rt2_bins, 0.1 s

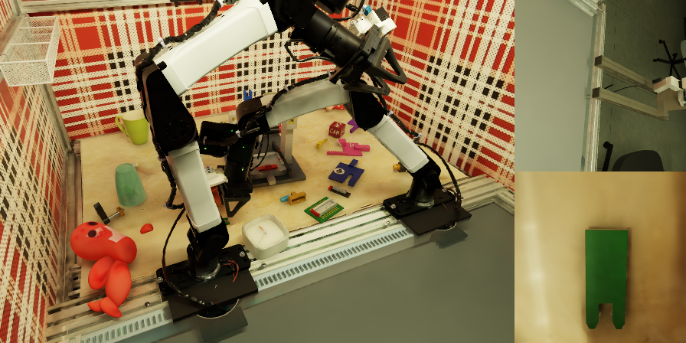R 135 201 57, 0 25 -97, 100 -5 -1, 45. L -65 -46 414, -48 -71 -52, -70 -4 71, 39. Camera -517 394 640, 75 -32 -58, -39 -92 0

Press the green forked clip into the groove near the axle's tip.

0 128 130 124 129 128 128 129 128 128 128 128 128 128 145
